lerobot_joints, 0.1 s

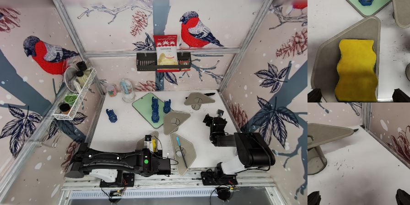R joints 0 87 20 48 21 9, 372 -369 100, 87 -37 -32, -40 -92 -3, 89. L joints -90 72 57 -72 -40 -87, 110 105 163, 63 -3 -77, -3 -100 1, 88. Camera -131 70 880, 65 1 -76, -1 -100 -2
{"right_j1.pos": -0.3, "right_j2.pos": 86.8, "right_j3.pos": 19.6, "right_j4.pos": 48.0, "right_j5.pos": 20.9, "right_j6.pos": 9.3, "right_grip.pos": 100, "left_j1.pos": -90.1, "left_j2.pos": 71.7, "left_j3.pos": 56.7, "left_j4.pos": -72.1, "left_j5.pos": -39.5, "left_j6.pos": -86.8, "left_grip.pos": 99}

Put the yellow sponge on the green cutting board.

{"right_j1.pos": -0.3, "right_j2.pos": 86.8, "right_j3.pos": 19.6, "right_j4.pos": 48.0, "right_j5.pos": 20.9, "right_j6.pos": 9.3, "right_grip.pos": 100, "left_j1.pos": -88.8, "left_j2.pos": 71.5, "left_j3.pos": 55.9, "left_j4.pos": -70.5, "left_j5.pos": -38.9, "left_j6.pos": -84.5, "left_grip.pos": 100}
